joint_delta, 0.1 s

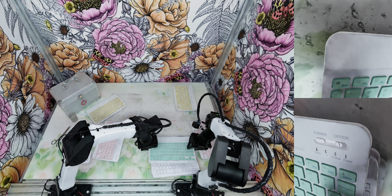R joints -18 83 49 -65 -20 -19, 194 -307 66, -5 37 -93, -2 -93 -37, 39. L joints -59 118 89 -47 9 -68, 202 -92 55, -2 -27 -96, 11 -96 27, 41. Camera -147 -66 877, 65 0 -76, -1 -100 0

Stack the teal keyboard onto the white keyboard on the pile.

R440412445440474422501 L447440459609500448499
